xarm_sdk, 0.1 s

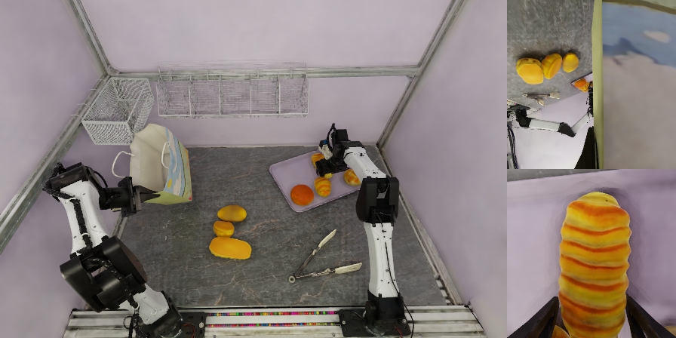R 577 -272 23, 35 9 -93, 27 -96 0, 73. L 304 352 254, 46 -65 -60, 88 23 42, 2. Camera -121 57 881, 64 -1 -77, -2 -100 0
right.set_servo_cartesian([576.7, -272.1, 23.4, 179.7, -21.5, 15.6])
right.set_gripper_position(643)
left.set_servo_cartesian([304.4, 351.6, 253.9, 145.0, 43.0, 79.3])
left.set_gripper_position(15)

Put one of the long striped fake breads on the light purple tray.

right.set_servo_cartesian([570.4, -261.9, 90.0, 178.9, -23.9, 17.7])
right.set_gripper_position(651)
left.set_servo_cartesian([304.4, 351.7, 254.0, 144.9, 43.0, 79.4])
left.set_gripper_position(0)
